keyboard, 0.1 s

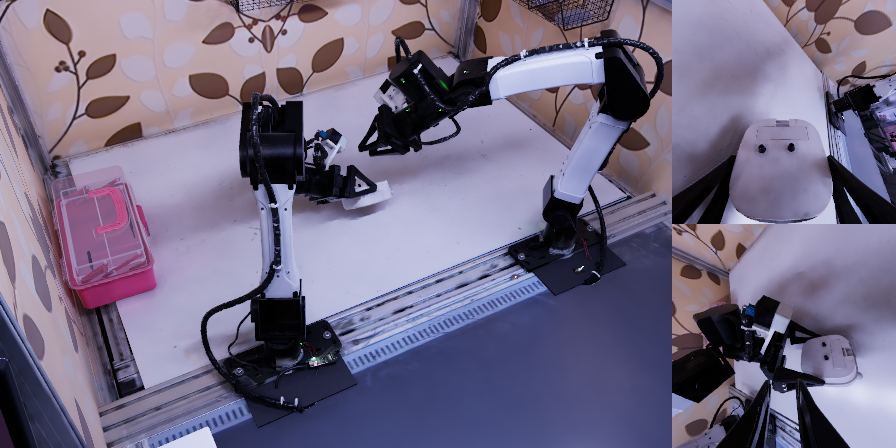R 67 768 1017, -68 71 18, 72 63 28, 23. L 47 883 1024, 86 43 27, 50 -65 -57, 88. Camera 950, 0 69 72, 100 0 0

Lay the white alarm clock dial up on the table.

L> a3 r3 s1 k4 q2 l1 x40
